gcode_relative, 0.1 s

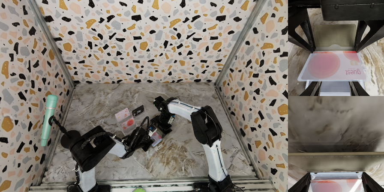R 319 -54 26, -21 25 -95, -77 -63 1, 84. L 277 -6 28, 50 -60 -62, -77 -64 0, 44. Camera -129 60 893, 65 -3 -76, -3 -100 2

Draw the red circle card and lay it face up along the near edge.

T1 G91 G1 X0.0 Y0.0 Z0.0 A0.0 B0.0 C0.0 S81.3
T2 G91 G1 X0.2 Y0.4 Z-0.1 A0.0 B0.0 C0.0 S44.6
